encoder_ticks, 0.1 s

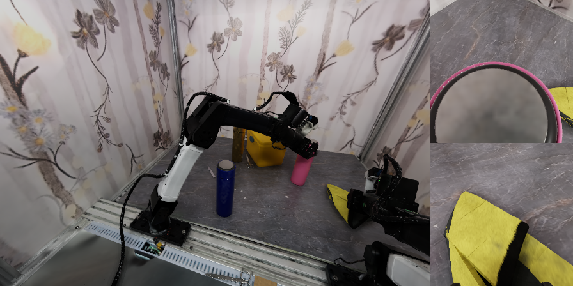R joints -8 36 8 -3 1 0, 253 -342 89, 84 -13 -53, -16 -99 0, 49. L joints -50 121 102 -15 0 -1, 389 -164 191, 53 -64 -56, -77 -64 0, 93. Camera -283 25 536, 84 25 -48, 29 -96 0
1957,2459,2133,2012,2061,2052,49,1482,3421,3204,1881,2049,2031,93

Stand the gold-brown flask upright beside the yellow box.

1953,2384,2202,1811,2054,2050,50,1485,3338,3218,1734,2056,2031,99
